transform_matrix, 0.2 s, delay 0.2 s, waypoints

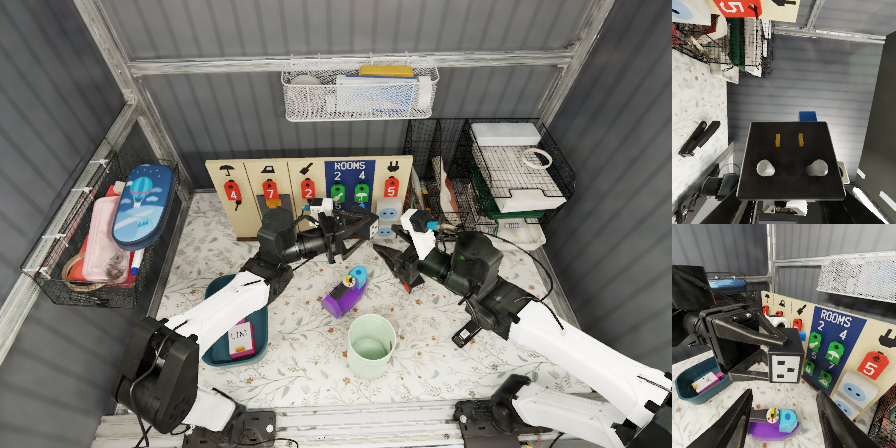R 293 -56 320, 68 72 -14, 73 -69 0, 59. L 323 -7 321, 28 -96 1, 7 3 100, 48. Camera -112 57 900, 61 -1 -79, -4 -100 -2
right matrix: 0.097 0.727 0.679 0.293 0.098 -0.686 0.721 -0.056 0.990 -0.004 -0.138 0.320; gripper: 0.059
left matrix: 0.958 0.067 0.278 0.323 0.277 0.028 -0.961 -0.007 -0.072 0.997 0.008 0.321; gripper: 0.048

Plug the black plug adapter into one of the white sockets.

right matrix: 0.046 0.719 0.694 0.295 0.053 -0.695 0.717 -0.055 0.998 0.004 -0.070 0.340; gripper: 0.060
left matrix: 0.960 0.063 0.274 0.326 0.273 0.037 -0.961 -0.005 -0.071 0.997 0.019 0.331; gripper: 0.004
